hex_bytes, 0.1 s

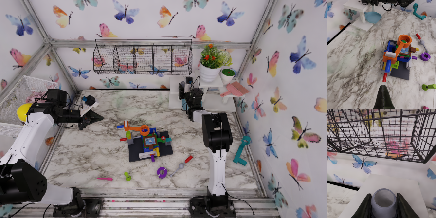R 126 675 748, -27 0 96, 96 0 27, 36. L -289 611 444, 74 58 35, 43 -1 -90, 0. Camera 881, 1 77 63, 100 -1 0

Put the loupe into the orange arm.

7EE7CB74E8127DE82DFFF800800800800800800FFF
